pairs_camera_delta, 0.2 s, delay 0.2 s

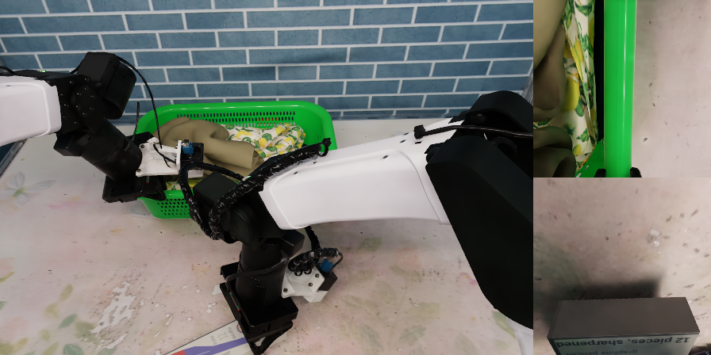R -22 212 582, -13 82 55, 44 55 -71, 50. L -171 22 675, 32 46 83, 3 87 -49, 14. Camera 571, -4 -74 -67

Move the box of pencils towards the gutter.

R: position x=+20 y=-55 z=-13 rotation rx=+1.1 ry=-6.1 rz=-3.4 grip=-17 | L: position x=-91 y=+26 z=-3 rotation rx=-4.1 ry=-7.5 rz=+2.8 grip=-14
